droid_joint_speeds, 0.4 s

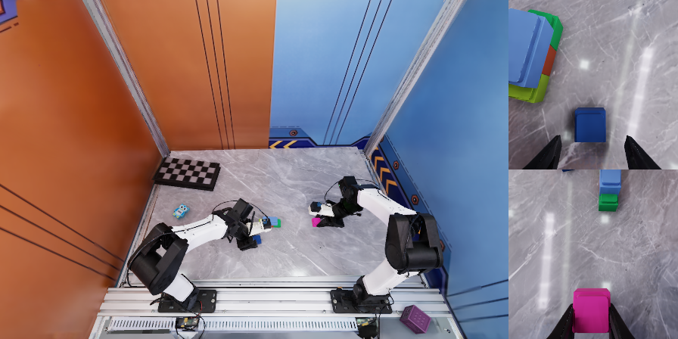R joints 3 96 60 -55 -35 -89, 275 -197 80, -2 57 -82, 100 1 -1, 31. L joints -37 89 45 -26 18 37, 219 74 39, 8 -45 -89, -98 -22 2, 62. Camera -121 59 900, 64 1 -77, 1 -100 -1

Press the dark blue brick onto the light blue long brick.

[0.00, 0.00, 0.00, 0.00, 0.00, 0.00, 0.79, -0.03, 0.09, -0.02, 0.11, -0.01, -0.03, 0.34]
